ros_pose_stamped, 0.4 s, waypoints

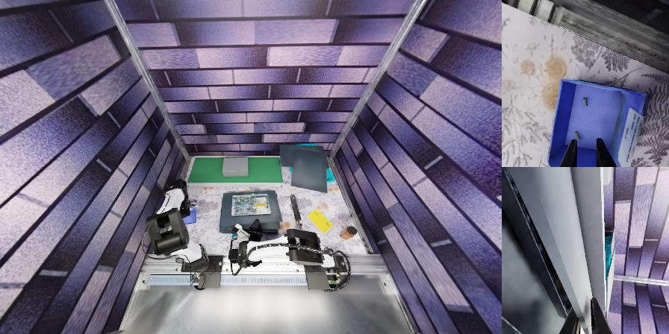R 170 29 120, 95 -15 -27, 26 -11 96, 11. L 225 448 80, -12 29 -95, 92 38 0, 18. Camera -99 47 920, 63 1 -78, 0 -100 -2
right_pose: {position: {x: 0.1702, y: 0.0290, z: 0.1205}, orientation: {x: 0.624, y: 0.497, z: 0.409, w: 0.443}}
right_gripper: {position: 0.0107}
left_pose: {position: {x: 0.2254, y: 0.4483, z: 0.0803}, orientation: {x: -0.548, y: -0.822, z: -0.088, w: 0.129}}
left_gripper: {position: 0.0180}

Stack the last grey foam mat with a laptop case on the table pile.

right_pose: {position: {x: 0.1685, y: 0.0201, z: 0.1028}, orientation: {x: 0.613, y: 0.530, z: 0.377, w: 0.449}}
right_gripper: {position: 0.0196}
left_pose: {position: {x: 0.2273, y: 0.4480, z: 0.0816}, orientation: {x: -0.550, y: -0.821, z: -0.087, w: 0.128}}
left_gripper: {position: 0.0173}
